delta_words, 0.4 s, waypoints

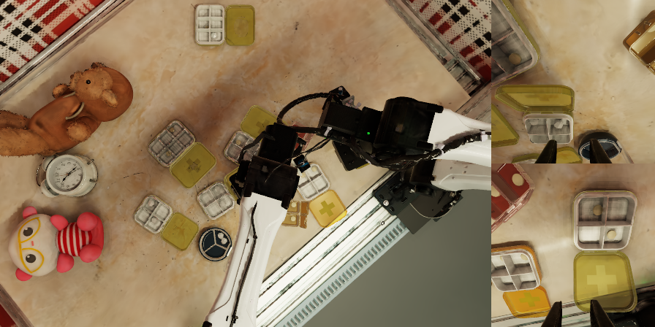R 216 759 93, 1 100 -1, 91 0 42, 24. L 10 776 -1, -13 99 -9, 54 -1 -84, 24. Camera 862, 0 100 9, 100 0 0

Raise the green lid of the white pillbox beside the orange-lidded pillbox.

R right 3 down 47 near 16 tipaway 5 cw 2 tipleft 3 open 1 L right 7 down 45 away 10 tipaway 3 tipright 3 close 1
